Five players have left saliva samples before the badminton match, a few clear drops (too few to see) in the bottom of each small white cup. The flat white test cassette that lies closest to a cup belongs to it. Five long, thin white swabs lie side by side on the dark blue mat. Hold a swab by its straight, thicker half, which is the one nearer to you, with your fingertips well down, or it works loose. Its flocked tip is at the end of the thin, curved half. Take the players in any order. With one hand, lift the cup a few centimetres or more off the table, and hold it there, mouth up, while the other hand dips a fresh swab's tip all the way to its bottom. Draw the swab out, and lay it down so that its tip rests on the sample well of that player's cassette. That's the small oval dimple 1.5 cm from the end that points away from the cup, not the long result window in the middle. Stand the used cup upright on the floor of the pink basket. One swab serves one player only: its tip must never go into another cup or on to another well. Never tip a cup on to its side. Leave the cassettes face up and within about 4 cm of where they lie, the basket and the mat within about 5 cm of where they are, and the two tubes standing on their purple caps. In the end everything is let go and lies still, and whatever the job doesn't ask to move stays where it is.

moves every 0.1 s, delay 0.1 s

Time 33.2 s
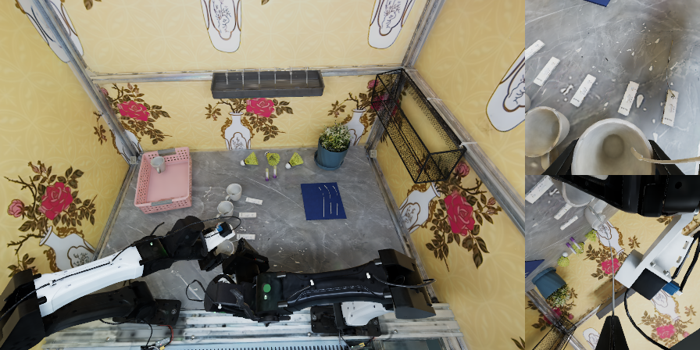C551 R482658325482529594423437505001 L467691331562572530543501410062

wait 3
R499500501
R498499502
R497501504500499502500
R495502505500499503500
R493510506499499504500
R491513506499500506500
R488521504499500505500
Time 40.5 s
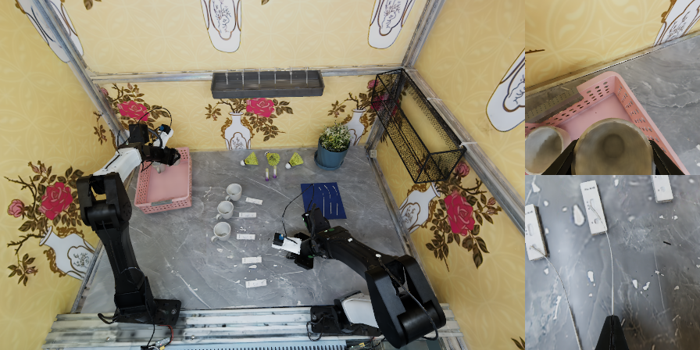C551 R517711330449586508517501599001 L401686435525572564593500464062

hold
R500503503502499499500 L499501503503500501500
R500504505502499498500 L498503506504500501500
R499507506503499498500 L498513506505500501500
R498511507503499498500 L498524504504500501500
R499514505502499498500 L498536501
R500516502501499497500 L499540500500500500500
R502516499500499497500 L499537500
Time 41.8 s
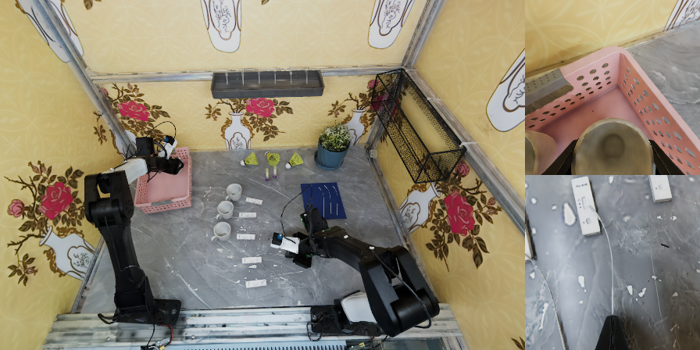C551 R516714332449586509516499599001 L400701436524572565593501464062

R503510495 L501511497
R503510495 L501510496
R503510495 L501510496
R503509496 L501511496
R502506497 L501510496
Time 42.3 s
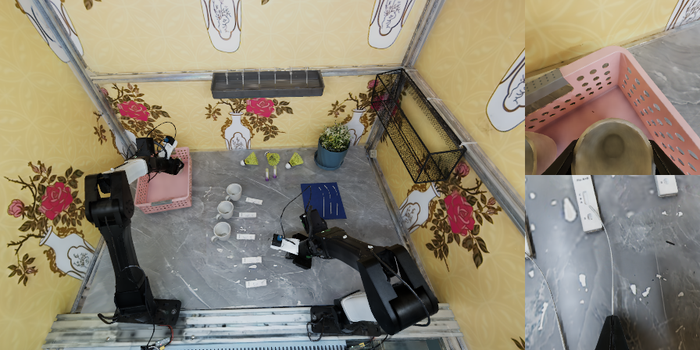C551 R516715332450586508516500599001 L400701436524571566593501464062

R501503499 L501509496
L501505498
hold
hold
hold
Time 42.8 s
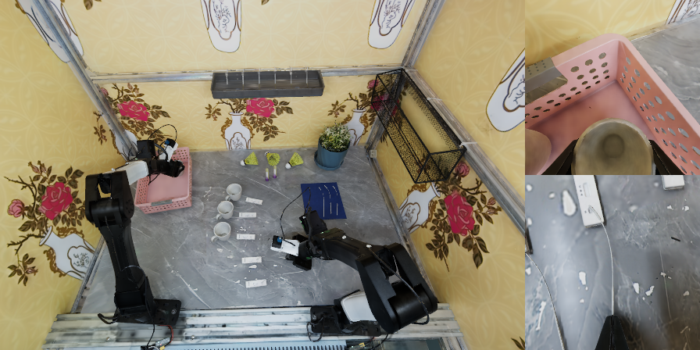C551 R517716331451587508516499599001 L400704435524572565593501464062

hold
hold
hold
R501500499499500500514 L500500500499500500514
R501500499499500500509 L500501500499500500512
R501500499499500500506 L500500500499500500508
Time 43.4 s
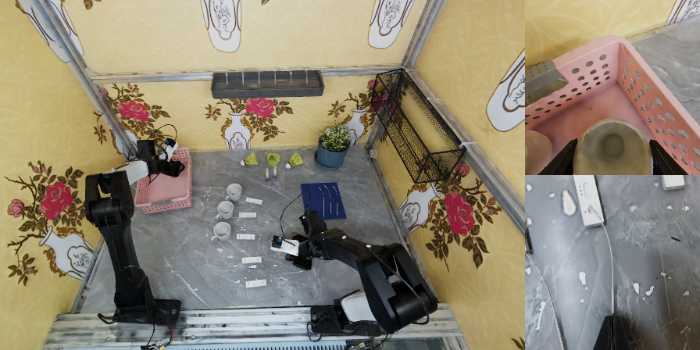C551 R517716331451587508515499599007 L400703435524572565593501464069

hold
hold
hold
hold
R499499501500501500511 L500499500
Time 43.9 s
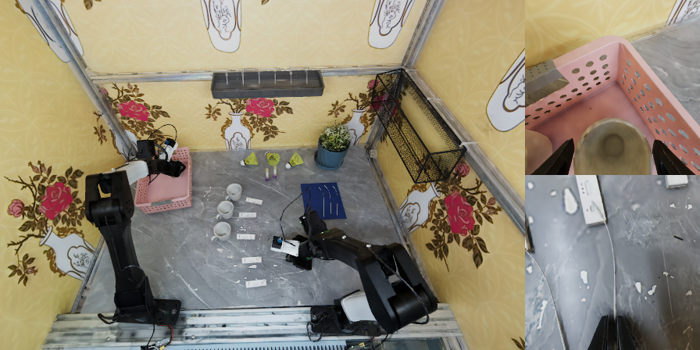C551 R517716331452587507515500599009 L400703435524572565593501464073

R499499501500501500511 L500498499500500500500
R500498500500501500507 L500489499502500500500
R501498498499501500500 L500479499504500501500
R503489493496501499500 L500468499506500501500
R506479488494502498500 L501457499508500501500
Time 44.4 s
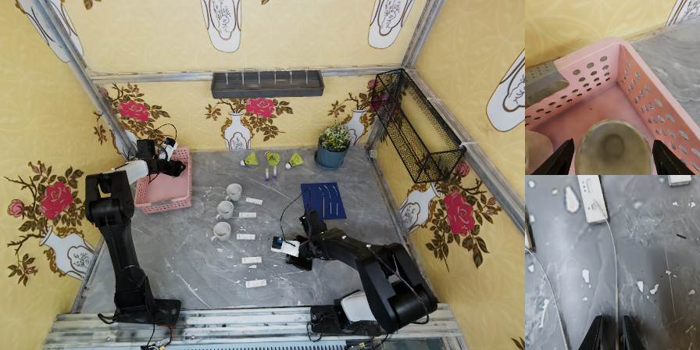C551 R517717330452588506515501599019 L400703435524572565593501464073

R512465503495512496500 L502446496510500501500
R518455519497523495500 L503437495512500502500
R532452542498542493500 L511439478511497501500
R543453556498556492500 L518447461508495500500
R550461567501564494500 L532464435502491499500
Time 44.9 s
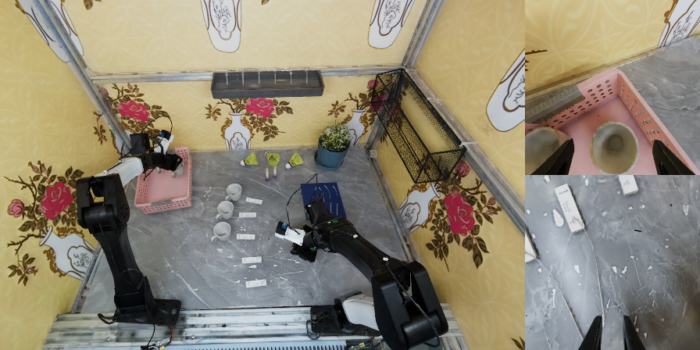C551 R523703336458590514538503592019 L401689432523566571593505465073

R552467573505567497500 L544472424499489498500
R554481571507567499500 L551482415498490498510
R556487572510568501500 L550488415497490498510
R555490576515565504500 L546496414497491498506
R554490580520562506500 L544501414497493498500
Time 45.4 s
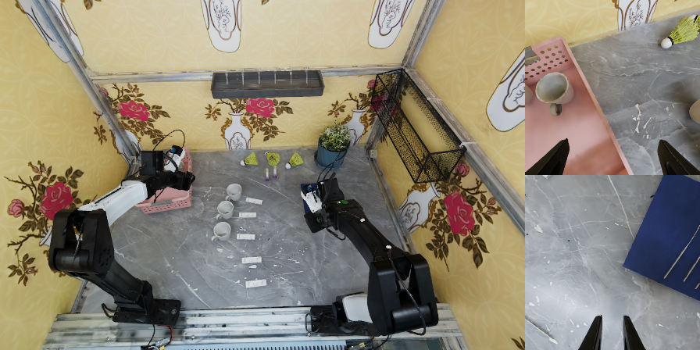C551 R541696359485591538592499539019 L422682400521569569595503468083

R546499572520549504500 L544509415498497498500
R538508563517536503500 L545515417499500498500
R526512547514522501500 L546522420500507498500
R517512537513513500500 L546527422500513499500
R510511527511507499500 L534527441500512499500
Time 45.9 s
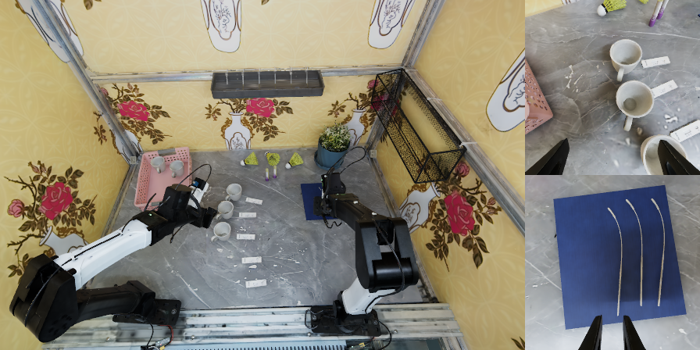C551 R554706377504588548600500492019 L447688365531572563589501455083

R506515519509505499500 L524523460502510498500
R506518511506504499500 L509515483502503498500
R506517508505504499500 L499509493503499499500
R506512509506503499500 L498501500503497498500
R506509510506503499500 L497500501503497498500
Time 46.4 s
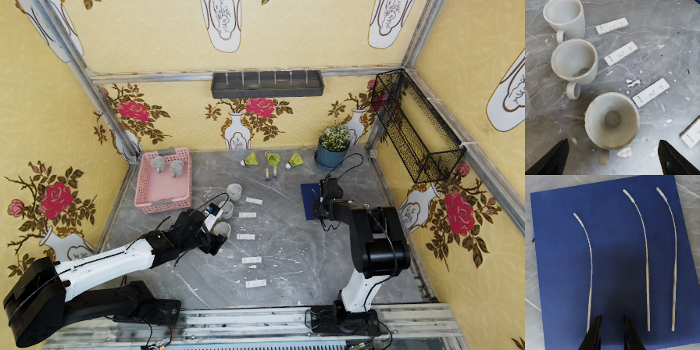C551 R554715379505587549599500489019 L455697350538574555582501442083

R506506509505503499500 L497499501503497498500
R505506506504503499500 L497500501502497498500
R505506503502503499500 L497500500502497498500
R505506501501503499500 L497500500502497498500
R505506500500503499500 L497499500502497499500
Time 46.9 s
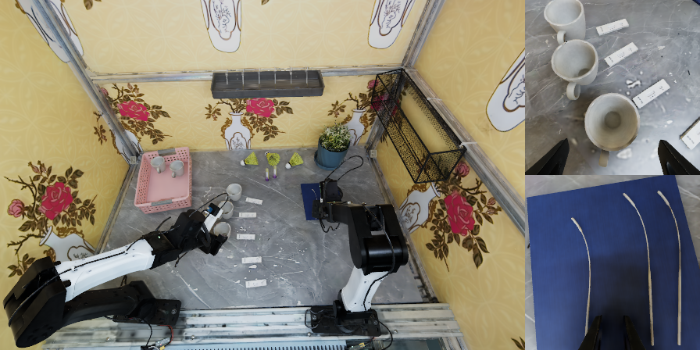C551 R554716381505585552599501489019 L455698350538574556582501443083

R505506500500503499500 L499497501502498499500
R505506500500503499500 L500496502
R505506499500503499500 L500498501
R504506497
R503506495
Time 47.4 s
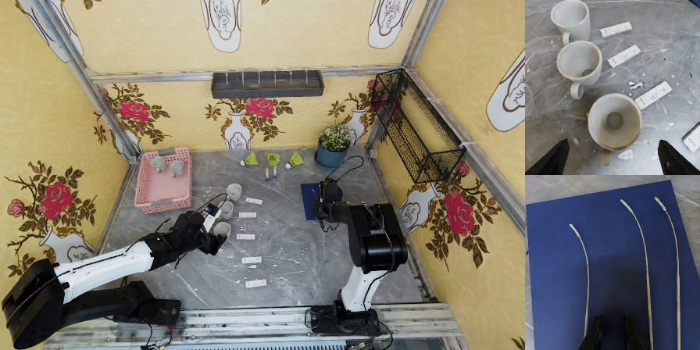C551 R555716382506584554599501488019 L455697350538572558583501445083

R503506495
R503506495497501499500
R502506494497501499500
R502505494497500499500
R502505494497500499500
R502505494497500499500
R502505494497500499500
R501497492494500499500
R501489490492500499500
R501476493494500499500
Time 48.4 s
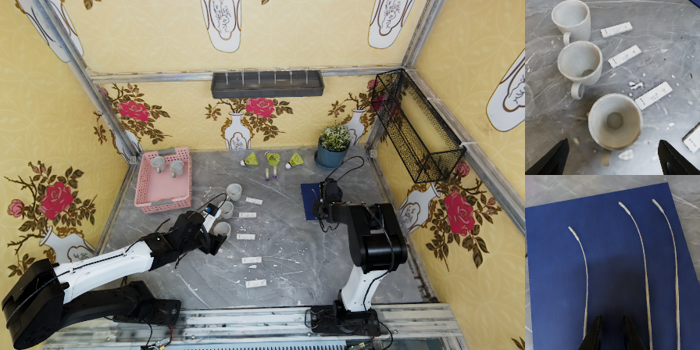C551 R555716382507584554599501487019 L454697350537572558584501445083

R499464497497500500500
R496462501502502500500
R492460510508504500500
R483462516514504501500
R474464519517503502500
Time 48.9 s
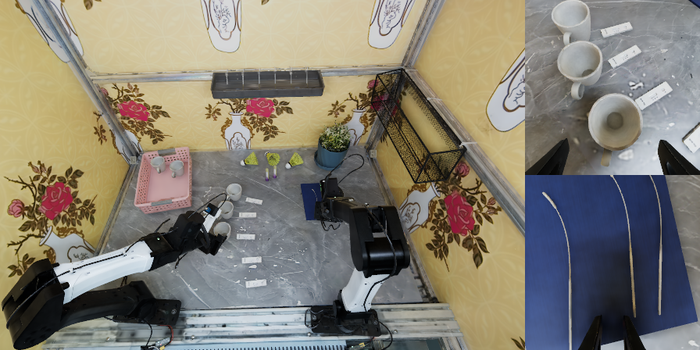C551 R557716375511591541598496482019 L454697350537572558583501445083

R471470518516499502500
R475476516514497503500
R483475519513497503500
R487473522514498503500
R487473521513498503500
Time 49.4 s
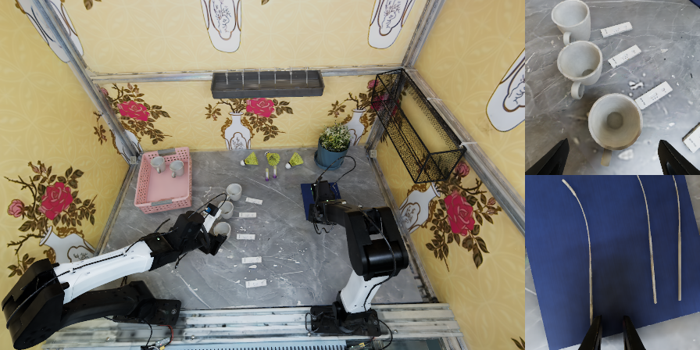C551 R552716373512590542598495482019 L454697350537572558583501445083

R487473521513498503500
R487473521513497503500
R488473521513497503500
R488473521513497503500
R489474520512498503500
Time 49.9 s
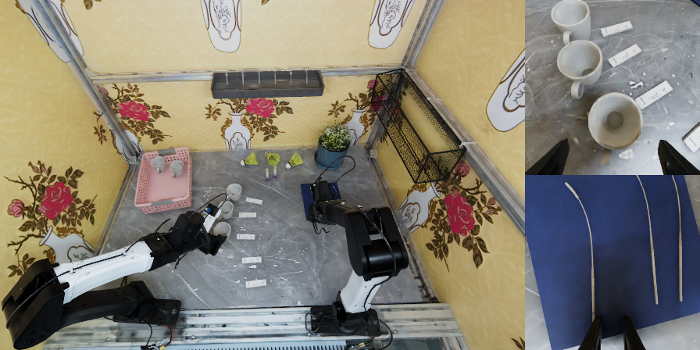C551 R551715374512589543598495482019 L454697350537573558583501445083

R492478516510498503500
R495486512506499502500
R497493507503499502500
R498497504
R498498503
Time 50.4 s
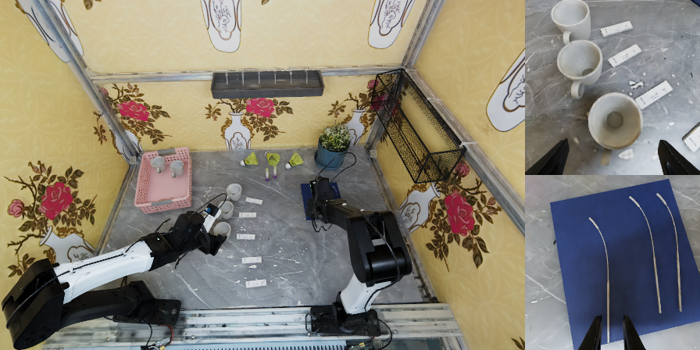C551 R549710378510585551599499483019 L454697350537573558583501445083

R499498503
R500499502
hold
R501502499
R501502498
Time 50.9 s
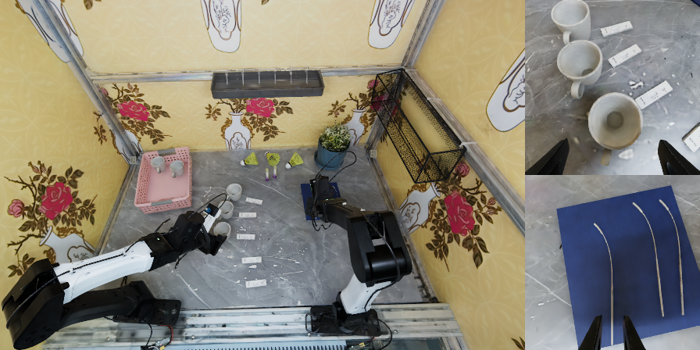C551 R548709379508585553599500484019 L454697350537573558583501445083

R501502499
R501502499
R501502499
R501502499
R501502499
R500503501500500500500
R498504503502500500500
R497508504
R497514503
R498520500
R499524496498499499500
R499523494
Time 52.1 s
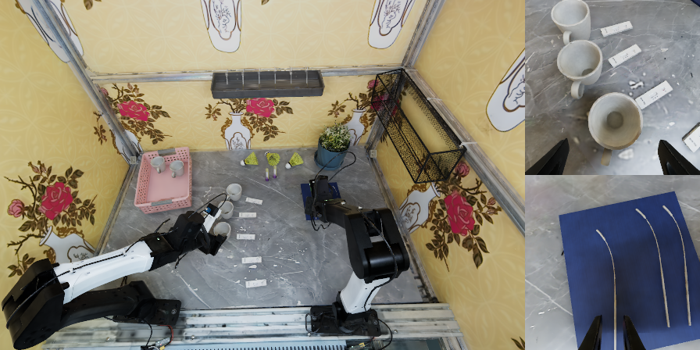C551 R548711381508583555599501484019 L454697350537573558583501445083

R499521493
R499517493498500499500
R499515493
R499512494
R500511493
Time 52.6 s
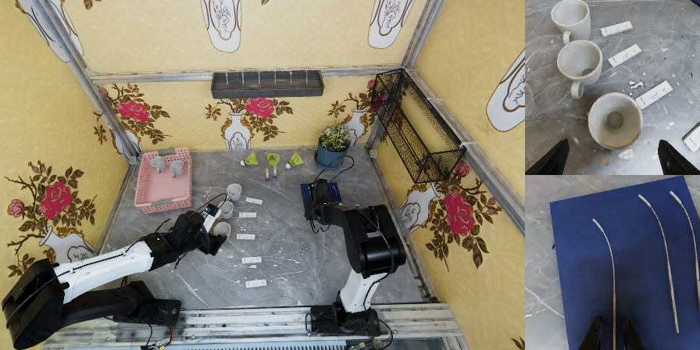C551 R548715380508584554599501484019 L454697350537573558583501445083

R500510493497500499500
R500510493497500499500
R500510493497500499500
R500510493497500499500
R500509493497500499500
R500507495
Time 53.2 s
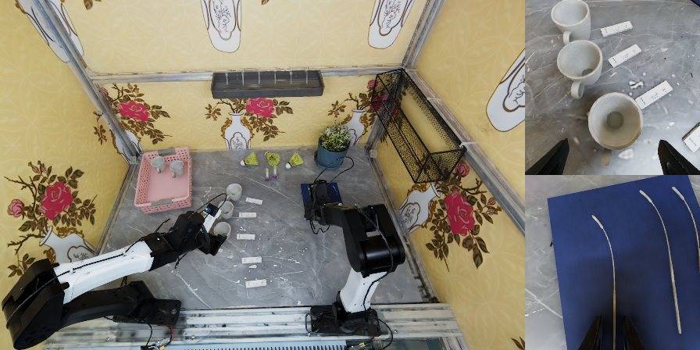C551 R548716380508584553599500484019 L454697350537573558583501445083

R500505496
R500504496
R500504496
R500504496
R500504496
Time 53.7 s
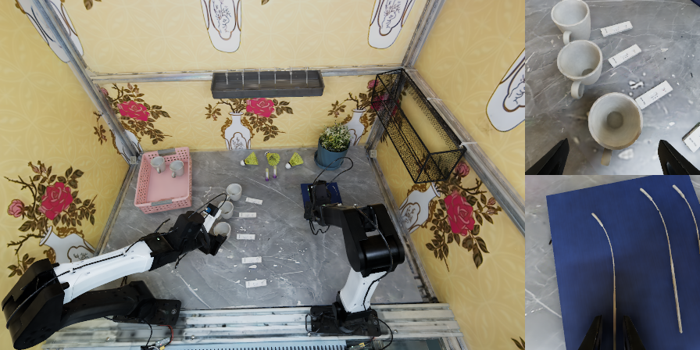C551 R548716380509584554599500484019 L454697350537573558583501445083

R500504496
R500504496
R500504496
R500504496
R500504496
R500504498498499500488 L506499506502501498500
R500504500498499500488 L512498511504502496500
R502504500498500500494 L515504516504502496500
R505504499 L515511520504501497500
R505504499497501499494 L512515518502500498500
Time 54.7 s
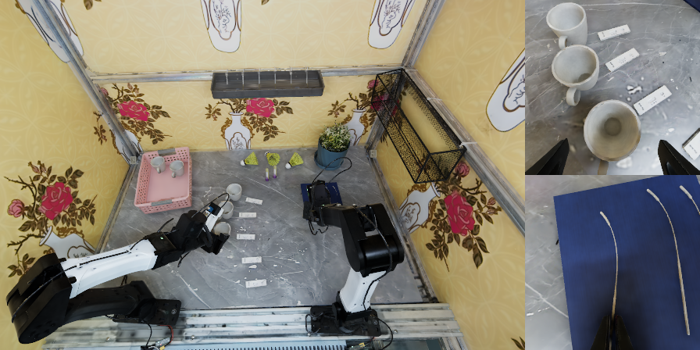C551 R547716380507584554599501485006 L457699352539572558583500444083

R504504498497501499494 L509516516502500499500
R505502498497501499500 L505512512501499500495
R506500498497501499500 L501509509501499500495
R506500497497501499500 L499504507501499500494
R506500496496501499500 L499501506501499500494
